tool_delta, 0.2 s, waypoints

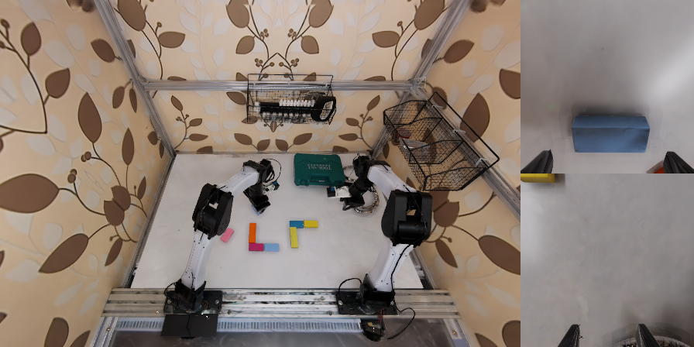R 360 817 494, -21 98 0, 1 0 100, 40. L -26 848 511, 0 100 0, 54 0 -84, 81. Camera 889, -1 77 63, 100 1 0

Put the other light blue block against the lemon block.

R500500499500500500501 L500500509500500500501
